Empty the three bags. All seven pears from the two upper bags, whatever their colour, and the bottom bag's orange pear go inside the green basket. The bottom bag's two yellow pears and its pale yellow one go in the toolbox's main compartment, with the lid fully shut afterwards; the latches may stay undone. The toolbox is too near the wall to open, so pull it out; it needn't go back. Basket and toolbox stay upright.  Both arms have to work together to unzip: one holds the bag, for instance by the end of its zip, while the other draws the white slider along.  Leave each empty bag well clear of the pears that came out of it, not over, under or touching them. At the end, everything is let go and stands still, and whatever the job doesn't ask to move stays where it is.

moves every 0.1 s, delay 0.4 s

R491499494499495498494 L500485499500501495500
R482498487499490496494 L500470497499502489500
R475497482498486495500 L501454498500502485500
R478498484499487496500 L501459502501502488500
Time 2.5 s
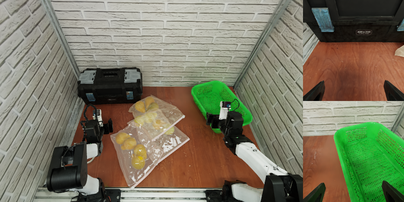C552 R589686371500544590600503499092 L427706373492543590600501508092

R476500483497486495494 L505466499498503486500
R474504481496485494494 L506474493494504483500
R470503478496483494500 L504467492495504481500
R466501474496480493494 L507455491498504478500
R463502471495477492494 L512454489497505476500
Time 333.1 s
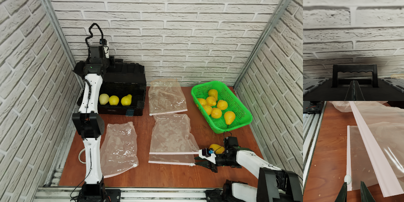C552 R557712314415551512513498599028 L438647442505540592600500494000

R507468490492504500523 L498525458478501501500
R508476493489510499500 L498525455476500501500
R507489493484515498500 L498525454478500501500
R508496497481519498500 L498524454480501501500
R509499501480521498500 L498523453482501501500
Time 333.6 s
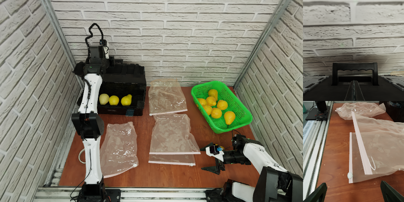C552 R561699314414549511511497599088 L438648440505544590600500494000

R510502503479523498500 L498520456485501501500
R511505504479524497500 L499513467489501501500
R512506505480525497500 L500508477492501500500
R513507506480525497500 L500501485495501500500
R513508507480526497500 L500500486496501500500
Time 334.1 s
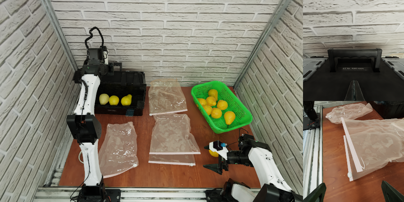C552 R563694314417552521529508595090 L437655428504560580600500495000

R514508508480526497500 L500500486496501500500
R514508508481526496500 L501500487496501500500
R514507508481526496500 L501498488497501500500
R514507508482526496500 L501496491
R515507509482527496500 L501493495
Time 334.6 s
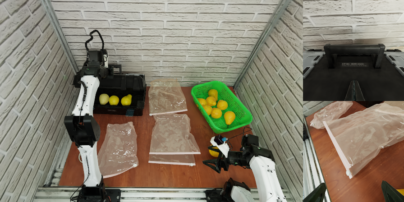C552 R566694316425558533555524580090 L437658424504564577600500495000

R516506511483527495500 L501490498
R517505512484527495500 L501488501504501500500
R518503513485528494500 L500487502504500500500
R519500515487528493500 L500488503504500500500
R519497516489528493500 L499488503504500501500
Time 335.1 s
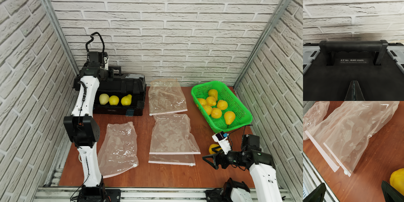C552 R569695318437566540574538555090 L438661420505569573600499494000

R520496517489528493500 L499488503504500501500
R520496517490529493500 L499488503504500501500
R520496518489529493500 L499488503504499500500
R520495518490529492500 L499489503504499500500
R521494518490529492500 L499490503504499500500
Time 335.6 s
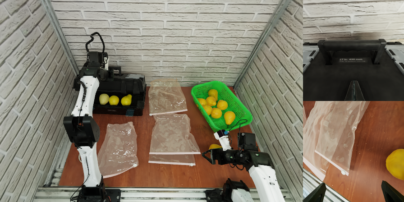C552 R571697319450577539586544524090 L438661420506569572600499493000

R521494517491528492500 L499493503503499500500
R521495516491528492500 L499496504
R520496514490528493500 L499499503
R520496513490528493500 L499500503
R520495513490528492500 L499502502
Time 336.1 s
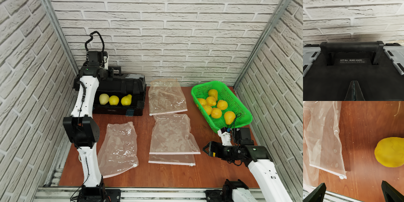C552 R574698322464586536590542490090 L438658420506568574600499493000

R520494512490527492500 L500503501
R519494512489526492500 L500504501
R520495511489526492500 L500504501
R519496510489526492500 L499504500
R519496508489526491500 L500504500
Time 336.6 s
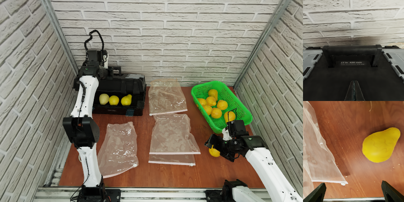C552 R578698325477593528584534457090 L438657420506566575600500493000

R518496508489526491500 L500504500
R518496507489525491500 L500504500
R519496507489524491500 L499504500
R517496504492518492500 L499504500
R518496504492518492500 L500504500
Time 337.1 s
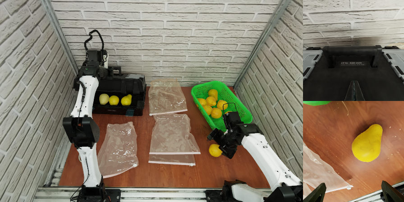C552 R581698329487598516568521429090 L438657421506566575600499493000

R518496504491519492500 L500504500
R517496504492516492500 L500504500
R516497502495511492500 L500504500
R515496499497507492500 L500504500
R514496499498504493500 L500504500
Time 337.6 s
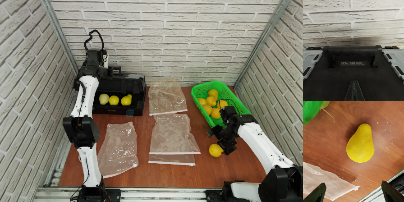C552 R583698331492600505550508414090 L438657421505566575600499493000

R514496501499503493500 L500504500
R514496502500502493500 L500504500
R512497502500501494500 L500503500
R508498501500501496500 L500502500
R505500500
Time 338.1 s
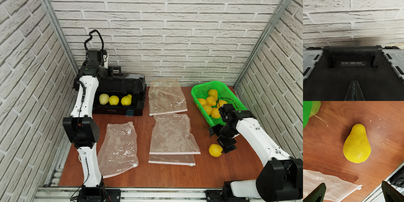C552 R584698331494600500540502409090 L438657421505566575600499493000

R502500500
hold
hold
hold
hold
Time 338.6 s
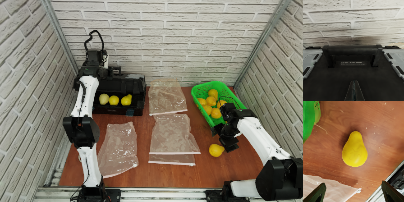C552 R587697332499600500539500408090 L438657421505566575600499493000

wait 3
R500515500 L499508492498500500500
R501530500 L499515484497500500500
R502537499500501500500 L499514480497500500500
R502542500 L499506474499500501500
R502543505 L498504473501501501500
R502533506 L498500477
R501529506503501500500 L497504477501500500500
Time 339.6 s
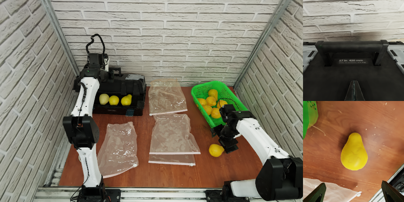C552 R587702331500600499538499408090 L438664419505569572600499493000

R500525507504500500500 L496508479501500501500
R500529504 L496513478
R500531502 L496514480500501501500
R500522502502500500460 L496503488
R500513503502500500460 L496492495503501501500
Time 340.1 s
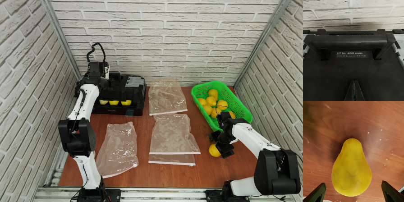C552 R588715331500600498537498407090 L438671410505572570600499494000

R500506503502500500465 L496484498505501501500
R500505501501500500478 L496482499506501501500
R500505499501500500479 L496482499505501501500
R500504499500500500479 L497482499505501501500
R500489498 L498488497504501501500
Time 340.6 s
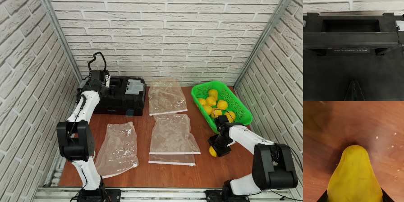C552 R588722332500600499537499407058 L438680405505575566600499494000

R500473498 L499498497
R500466498 L500508497
R500455499 L500516497498500500500
R500452496 L500518497
R500457493 L500514498
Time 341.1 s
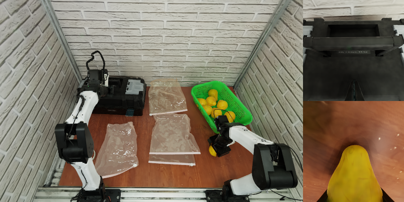C552 R588722332500600499537499407058 L437676404504572569600500494000

R500456491 L500510499
R501458489 L500505500
R501458490 L500505500
R501469490 L500505499
R501474489 L500504499
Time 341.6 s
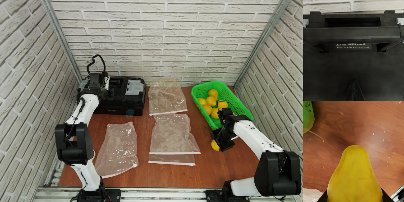C552 R588707334500600502537502407058 L437681403504573568600500493000

R500477489 L500504499
R500475492 L500504498
R500476495 L500504498
R500479494 L500504499
R500482494 L500504498
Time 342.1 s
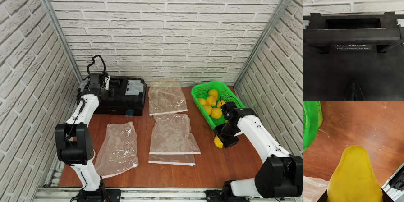C552 R588697333500600500537500407058 L437681403504572569600500493000

R500483494 L500504499
R500483495 L500504499
R500483495 L500504499
R500486496 L500504499
R500489496 L500504499
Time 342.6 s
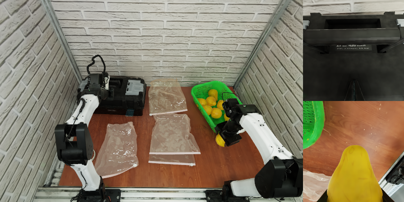C552 R588691333500600499537499407058 L437681403504572569600500493000

R500492496 L500504499
R500493496 L500504499
R500493497 L500504499
R500493497 L500504499
R500493498 L500504499
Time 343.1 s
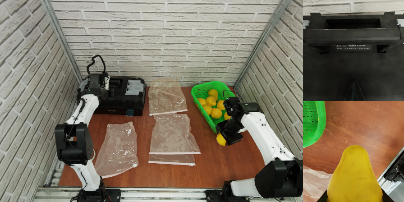C552 R588688333500600499537499407058 L437681403504572569600500493000

R500495498 L500504499
R500497498 L500504499
R500498499 L500503499
L500503499
L500504499
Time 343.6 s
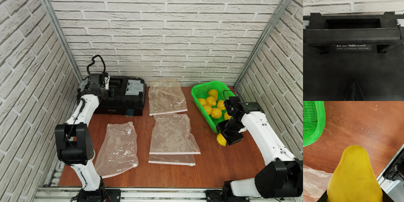C552 R588687332500600499537499407058 L437681403504572569600500493000

L500503499
L500503499
R504497509502492500490 L500492498504500499500
R507494516503484499490 L500480498510500499500
R509492522503477499490 L500469497516500499500
R510494524501473498490 L500458497521500499500
R510496524500471498490 L501447500525500498500
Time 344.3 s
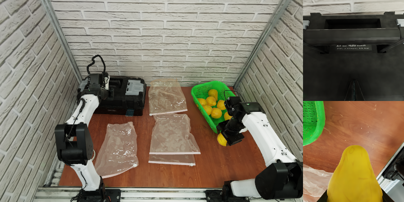C552 R588686332500600499537499407058 L437681403504572569600500493000

R511496523500470498490 L501436506530500498500
R511497522501470498490 L501424511534500498500
R508500515500477498490 L501428512531500499500
R507501515500477498490 L501426511532500499500
R507501518500475498490 L502437510526501499500
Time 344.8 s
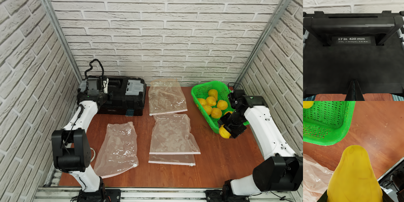C552 R591681340500600505558504419058 L436680399505567574600500494000

R509501524501472498490 L502446508522501499500
R510503526501471498490 L502450508518501499500
R510505526501470499490 L502454506516500499500
R509507526502470499490 L503457520515500500500
R508508526503471499490 L503459535515500500500
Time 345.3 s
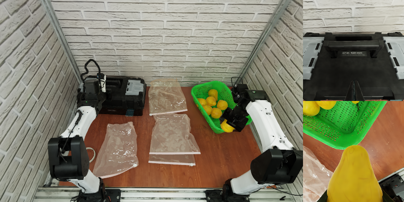C552 R594679347501600508578504438058 L436671400506552585600499494000

R504507521502476500490 L503461537515500500500
R504508523503477501490 L504471544512500500500
R505510526503476501490 L505478545510500500500
R504510523503479501490 L505477541510500500500
R503512524503478502490 L506477541509500500500
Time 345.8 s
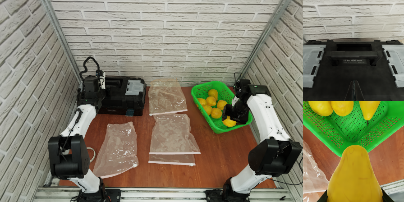C552 R599679354502600509594502465058 L436667404506547588600499494000

R503512525503476502490 L507477543509500500500
R502511524503480502490 L507476539509500501500
R503512526504478502490 L506481525507500501500
R503513527504475502490 L505484511506500501500
R504516530504473502490 L504488513506500501500
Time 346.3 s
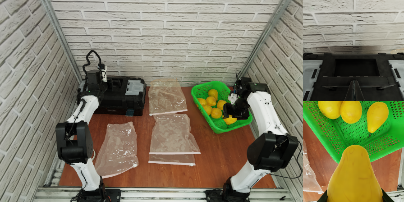C552 R602681360501599511599500488058 L436667418506545589600499494000

R504519531504473502490 L504495518506500501500
R501531525503478503490 L505500522507500501500
R498541519503484503490 L505506523506500500500
R497542514503489503490 L505508520504499500500
R496548511502493504490 L505512518
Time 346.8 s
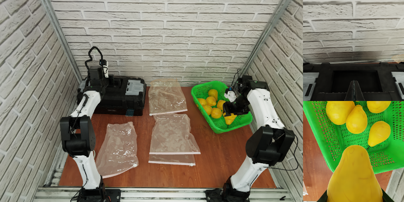C552 R605684367500599513599499514058 L437667425506543590600499493000

R496548513503495504490 L505516516
R496548512503496504490 L505518515
R496548512503497503490 L505524515
R496546512503497503490 L505525516
R495545511503497503490 L505520517
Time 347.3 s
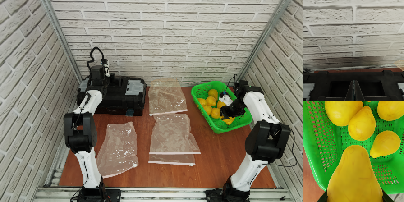C552 R606696370498599513596498528058 L437668431506538592600499493000

R495544510503497504490 L505514517505500501500
R495534508502497504517 L505502515507500501500
R495523508502497504517 L505502511505500501500
R494514507502498504514 L505502508503500501500
R494512504501498504500 L505502507
